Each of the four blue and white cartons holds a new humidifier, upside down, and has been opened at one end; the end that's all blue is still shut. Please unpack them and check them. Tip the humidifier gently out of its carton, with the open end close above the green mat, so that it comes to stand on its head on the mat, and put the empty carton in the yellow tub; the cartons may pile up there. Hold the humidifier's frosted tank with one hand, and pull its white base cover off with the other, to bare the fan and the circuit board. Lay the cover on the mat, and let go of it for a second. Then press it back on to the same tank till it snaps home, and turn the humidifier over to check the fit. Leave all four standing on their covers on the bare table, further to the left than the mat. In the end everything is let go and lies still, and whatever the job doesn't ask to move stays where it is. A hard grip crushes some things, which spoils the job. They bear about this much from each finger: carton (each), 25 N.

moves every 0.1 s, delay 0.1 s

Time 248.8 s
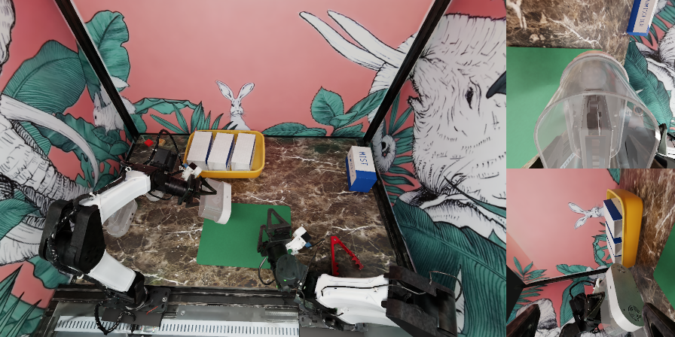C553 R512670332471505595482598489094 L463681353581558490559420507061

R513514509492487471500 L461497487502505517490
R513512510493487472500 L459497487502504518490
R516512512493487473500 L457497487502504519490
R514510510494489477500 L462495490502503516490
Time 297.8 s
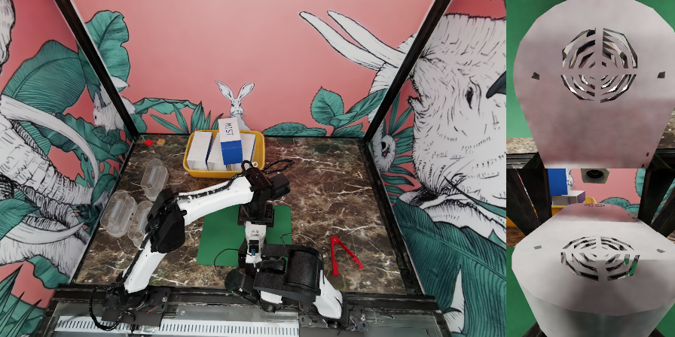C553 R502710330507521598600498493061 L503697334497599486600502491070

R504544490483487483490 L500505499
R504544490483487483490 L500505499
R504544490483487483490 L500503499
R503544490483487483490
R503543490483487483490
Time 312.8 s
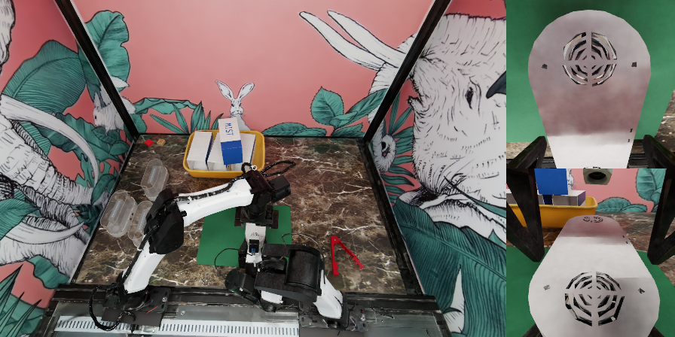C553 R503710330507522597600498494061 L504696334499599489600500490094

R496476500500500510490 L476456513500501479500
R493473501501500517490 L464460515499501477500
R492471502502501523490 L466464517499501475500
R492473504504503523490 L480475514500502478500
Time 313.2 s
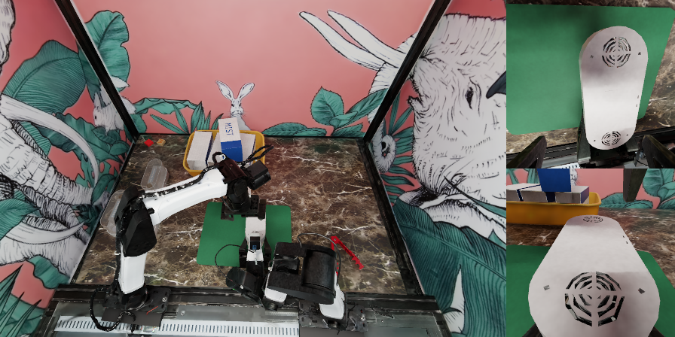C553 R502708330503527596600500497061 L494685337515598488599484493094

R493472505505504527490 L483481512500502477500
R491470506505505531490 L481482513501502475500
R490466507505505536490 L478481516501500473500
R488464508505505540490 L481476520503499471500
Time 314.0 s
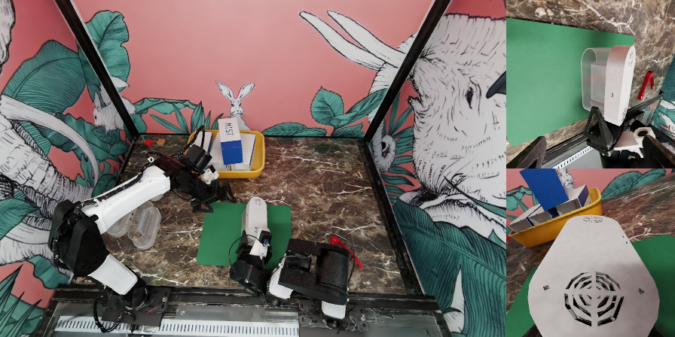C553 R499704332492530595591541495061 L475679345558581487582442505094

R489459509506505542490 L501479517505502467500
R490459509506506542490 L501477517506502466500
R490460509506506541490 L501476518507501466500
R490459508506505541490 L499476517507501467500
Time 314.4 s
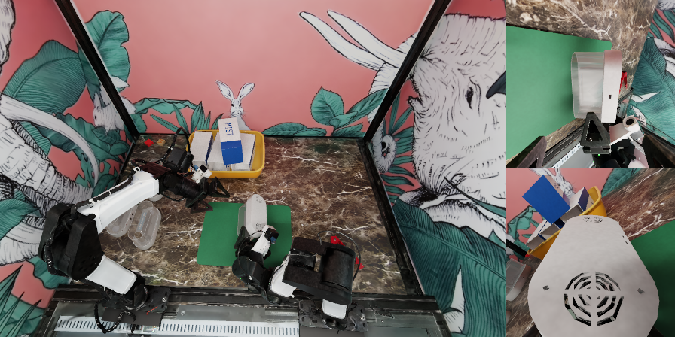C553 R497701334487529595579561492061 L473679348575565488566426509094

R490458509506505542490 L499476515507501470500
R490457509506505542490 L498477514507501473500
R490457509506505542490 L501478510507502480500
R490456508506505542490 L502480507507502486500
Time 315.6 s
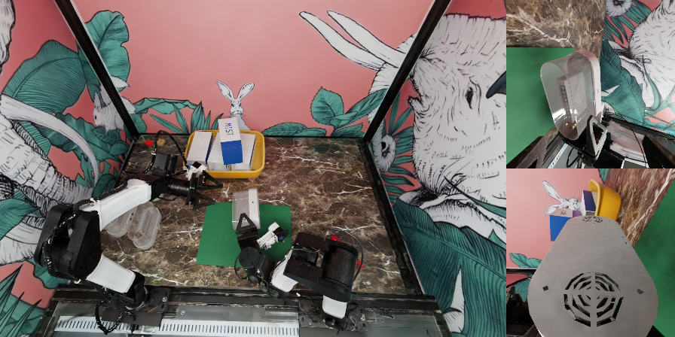C553 R492691339475516595512598487061 L471675353592538491538408507094

R493463507506504532490 L500497501
R493463507505504531490 L500498501
R492462507506505532490
R492461507506505533490
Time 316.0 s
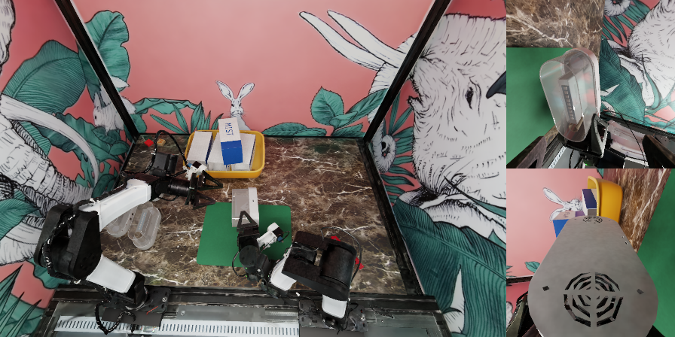C553 R491689341473513596495599485061 L471674352592538491538408505094

R494462507506505530490
R496465506506504525490
R498467505506504520490
R497469503506504517490
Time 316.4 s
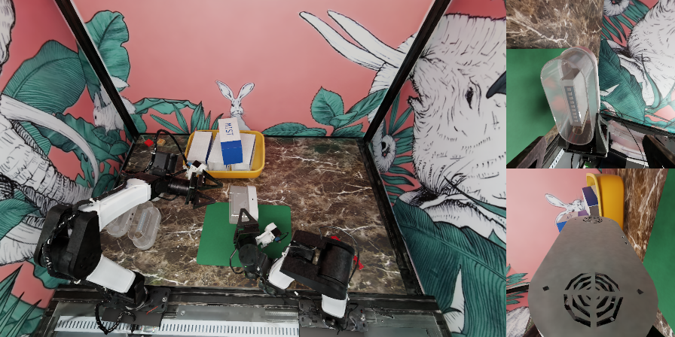C553 R490687342473509596481597485061 L471674353592538491538408504094

R497470503506504515490
R497470503506504515490
R498470503506504514490
R499473502506503513490
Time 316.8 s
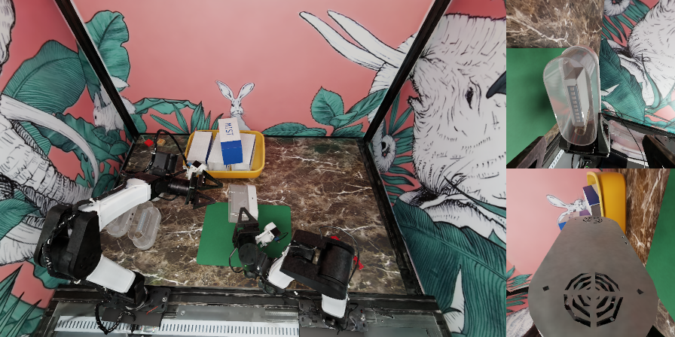C553 R489685342473507596477596486061 L471674353592538491538408505094

R501479500504503510490
R502485500503502507490
R501489500502501504490
R500492499
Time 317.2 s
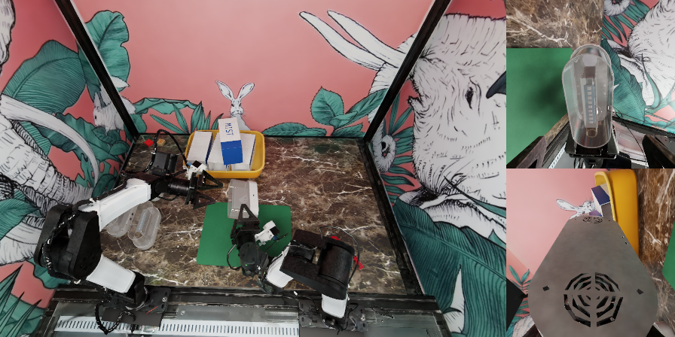C553 R490681343476502597469594490061 L471674353592538491538408505094

R499495499
R498498499
R498501499
R498502499
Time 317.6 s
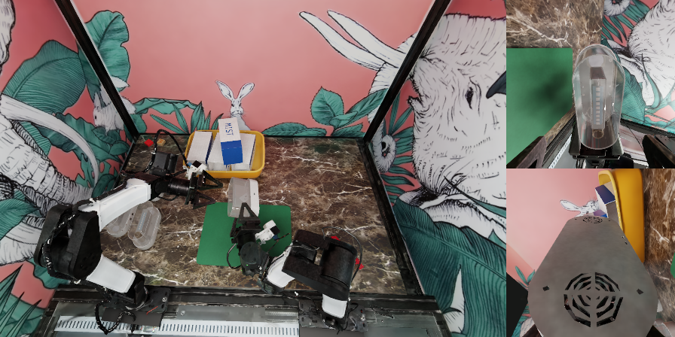C553 R490679343477500597466594492061 L471674353592538491538408505094

R498502499
R498502499
R498502499
R499502499
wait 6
L508503500
L517505500
L526508500
L531512499
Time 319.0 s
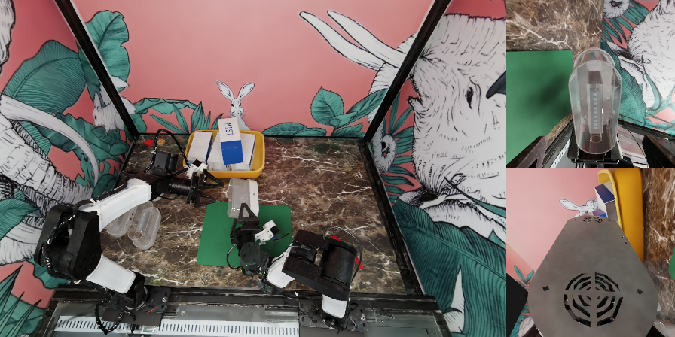C553 R490679343477501597467594491061 L473673353592538492538408504094

L528516499
L518517500497498500500
L514517500497498501500
L513515500497498501500
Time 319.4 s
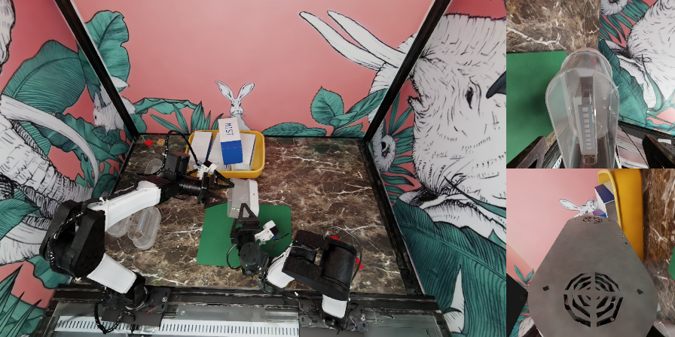C553 R490679343476501597467594491061 L481674353592538492538407503094

L515515498
L514515497
L512515498
L511515498
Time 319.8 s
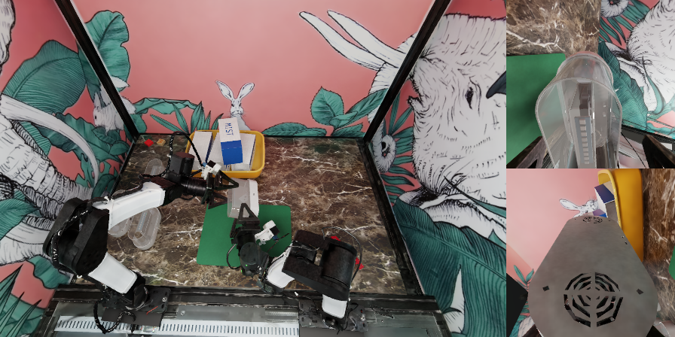C553 R490679343476501597467594491061 L485675354592538493538408503094

L511515497
L511514497
L508513497
L505513497
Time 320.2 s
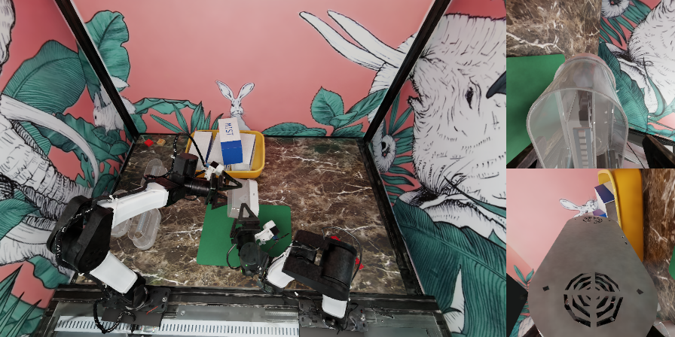C553 R490679343476501597467594491061 L487676354592538493538408504094

L503511497
L503511496
L503511496
L503511496
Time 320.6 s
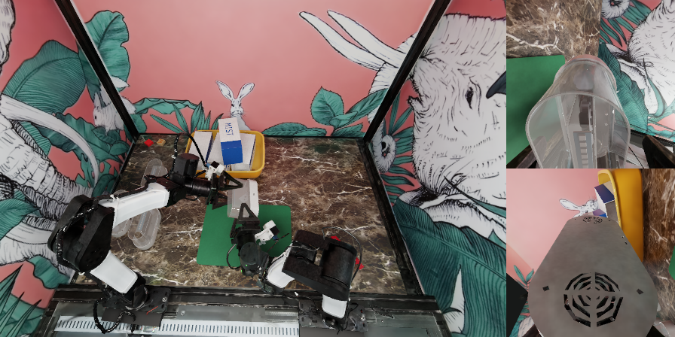C553 R490679343476501597467594491061 L487676354592538494538408504094

L502511495
L501509496
L500505498
hold
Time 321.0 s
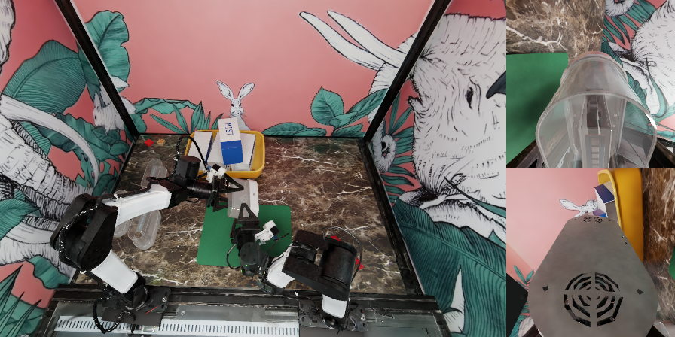C553 R490679343476501597467594491061 L488679353592538493539408506094

hold
L500500500500501500460
L500500499500501500460
L500500499500500500460
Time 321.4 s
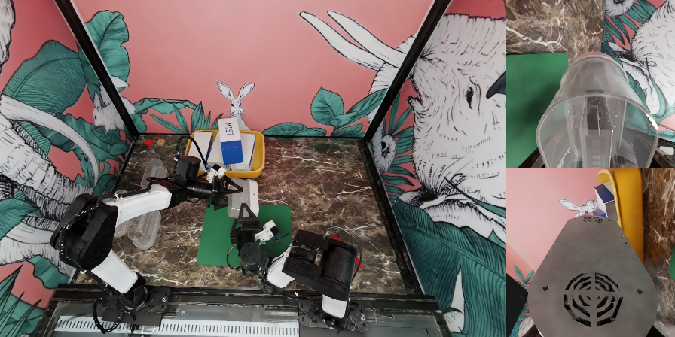C553 R490679343476501597467594491061 L488679353592538493539408505068

L500500499500500500460
L500500499500500500460
L500500499500500500460
hold
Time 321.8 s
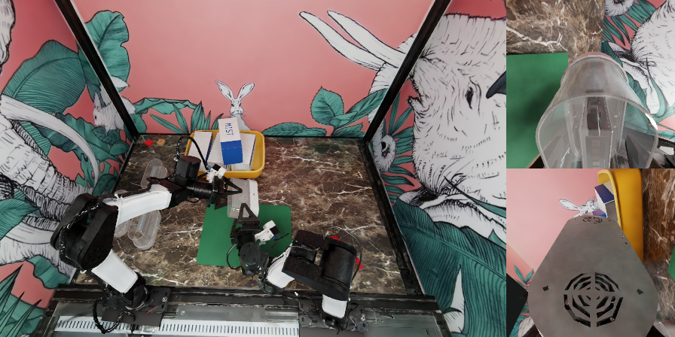C553 R490679343476501597467594491061 L488679353592538493539408505061

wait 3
R502500501500501501535
R503499501500502501535
R506498495500503501530 L499500500
R510499490500505501500 L499496502500501499490
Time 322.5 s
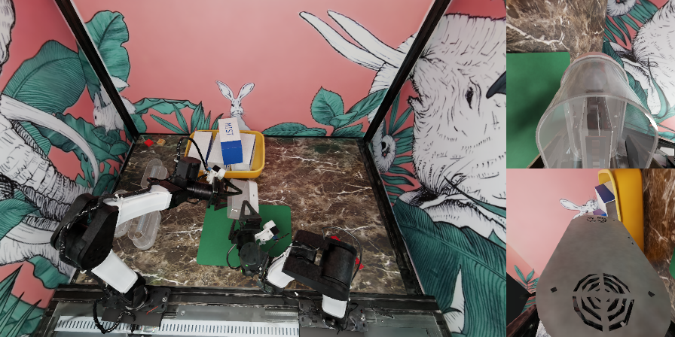C553 R490679343477500597467594492094 L488680353592539492539408506061

R511498476500503502500 L499495504500502499490
R512497465501502503500 L498495506500503500490
R511494471501502503500 L499494506501503499490
R515498476501501502500 L491490507501503499490
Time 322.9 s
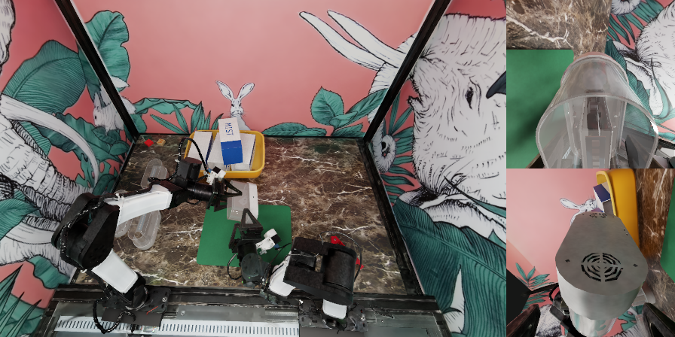C553 R490679334475500597466594491094 L488682352591541491541409508061

R521503479500501499500 L483488507501503499490
R527509482499500495500 L473485506501503501490
R527509487499499493500 L468483503502503503490
R529510497498499488500 L465482499502503506490
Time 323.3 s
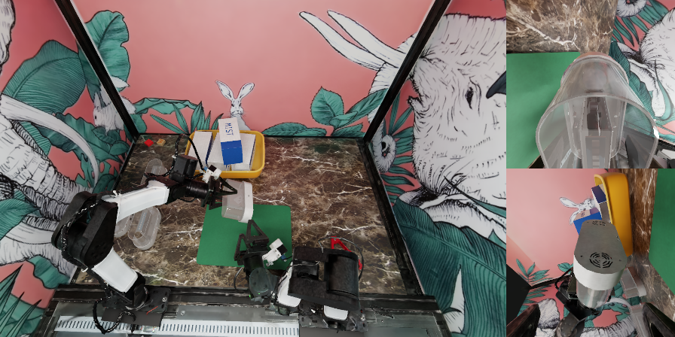C553 R495681327473501596469595490094 L482683355589544491545411509061

R528513501497498483500 L465481495503504508490
R526512504496497479500 L468483493503504511490
R525513506495496475500 L470488492503504514490
R524513507495494472500 L469495490503504517490
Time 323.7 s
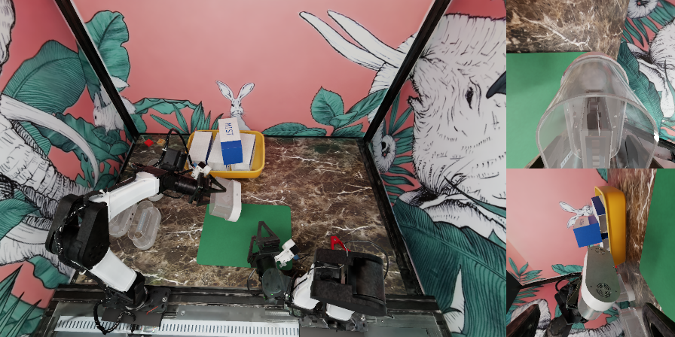C553 R504682327473505596479597489094 L472680355585552490553416508061

R525515507494493469500 L467498490502504520490
R526514507494493468500 L464498490503503522490
R527512507493493469500 L462498491503503523490
R529509508493493469500 L459499490503503525490
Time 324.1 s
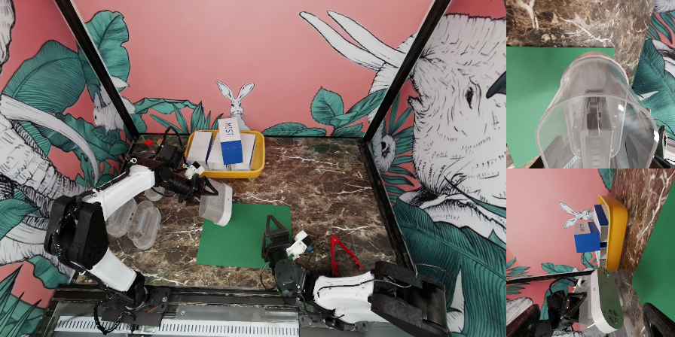C553 R513678330471511595495599488094 L464682353572568488569428505061

R531509509493493469500 L457499490502503526490
R531509510493494468500 L456498491502503527490
R529506510492493468500 L456498491502502527490
R524505509492493471500 L455498490503502528490
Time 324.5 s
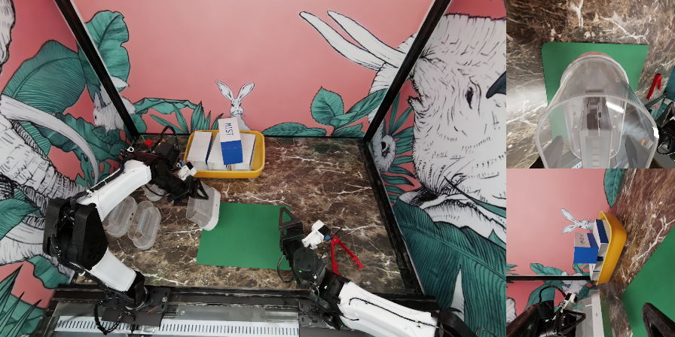C553 R526673335475517595518597487094 L452685351550586487586450501061

R522504507493493474500 L454498490503502528490
R510507502493493481500 L454498491503502528490
R502507499495494488500 L455497492503502528490
R497504498496495494500 L459497493503502526490
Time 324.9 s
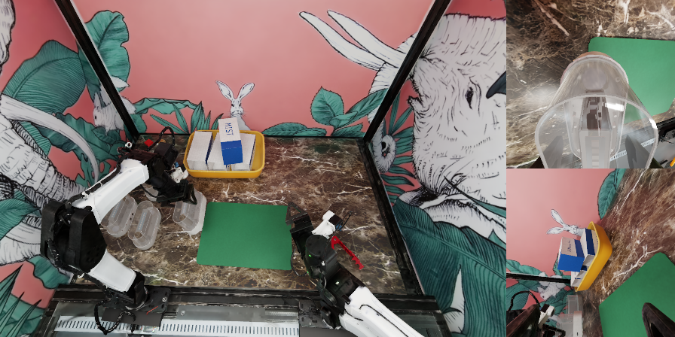C553 R532674337477526594536592483094 L442687349529595488596471498061

R498500499498497497500 L463497495504502524490
R500497500 L469502495504502520490
R500495500 L474509494503502517490
R501494501 L479519492500501513490
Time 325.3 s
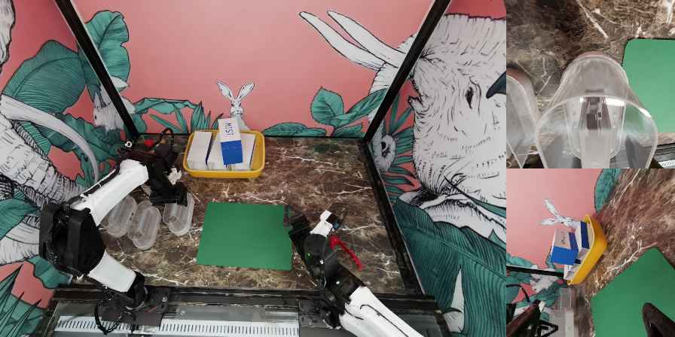C553 R531676336474530592541590482094 L433689349509599491600491496061

R502496501 L484523493500501510490
R502497501 L489521496500501507490
R502499500 L492518498500501505490
L494515499500500503490
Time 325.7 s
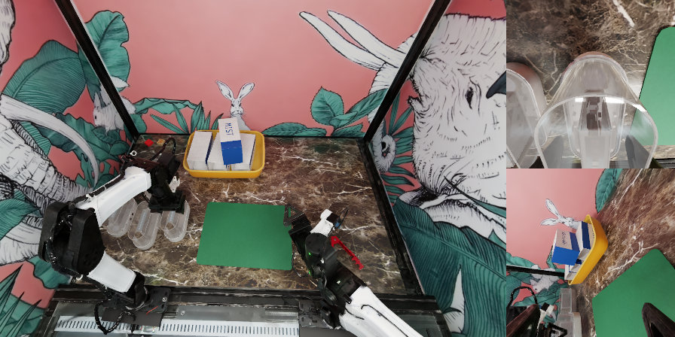C553 R531675337474530592541590483094 L430696346500599490600499495061

L495514498499500503490
L495513497498500503490
L495511496498500503490
L495510496498500503490
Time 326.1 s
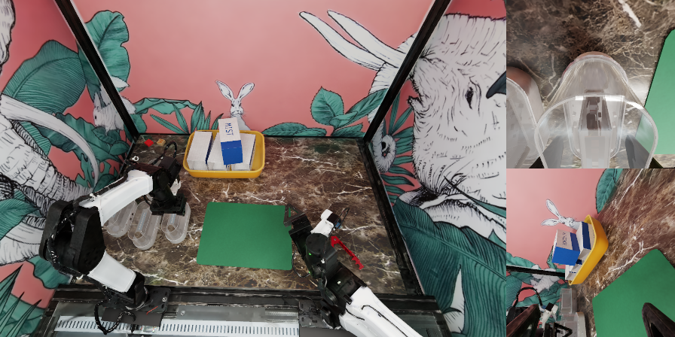C553 R531674336474529592541590483094 L430700347500600491600500495061

L495510495498500503490
L495510495497500503490
L495508495497500503490
L495505495497500503490
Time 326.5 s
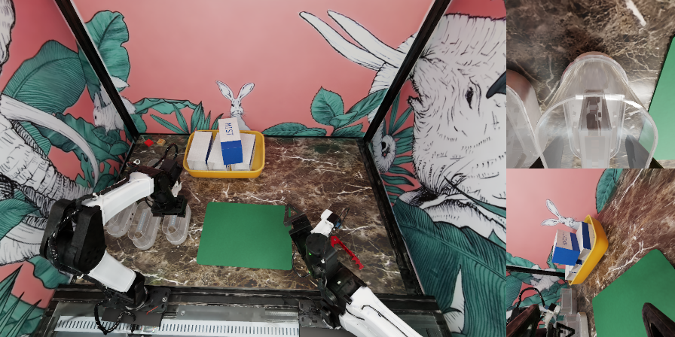C553 R531674336474529592541590483094 L430703346500600491600500495061

L495503495497500503490
L495502495497500503490
L494502495497500503490
L495501495498500503490
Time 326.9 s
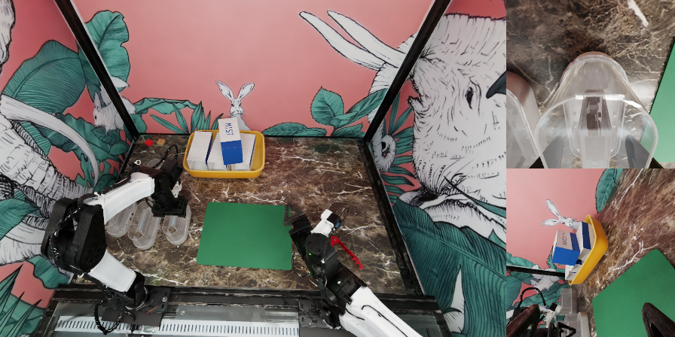C553 R531674336474529592541590483094 L429704347499600491600500495061

L496501496
L497500496
L498500496
L499500497
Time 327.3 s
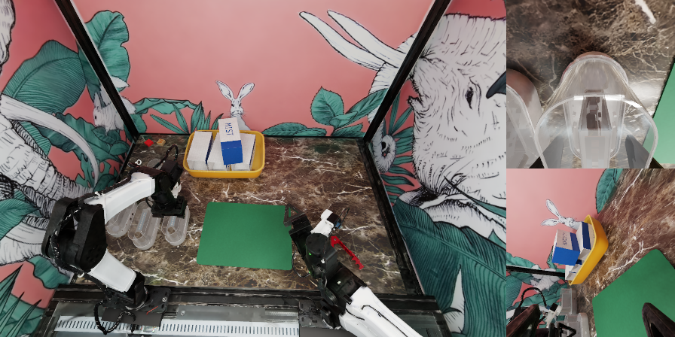C553 R531674336474529592541590483094 L428704346497599490600502495061

hold
L500500498499500500520
L500501498499500500520
L499496497499500500518
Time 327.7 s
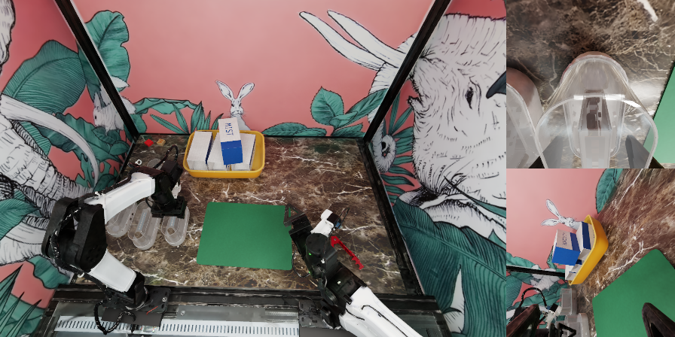C553 R531674336474529592541590483094 L428704346497599490600502495070

L499491497
L500476499503500498500
L501462504507500497500
L503446509512500496500
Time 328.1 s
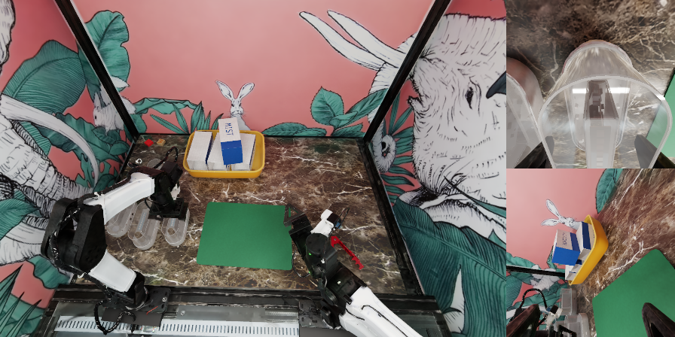C553 R531674336474529592541590483094 L427701343496599487600503495079

L504438513514500495500
L503455509510500496500
L502475504505500498500
L501491501
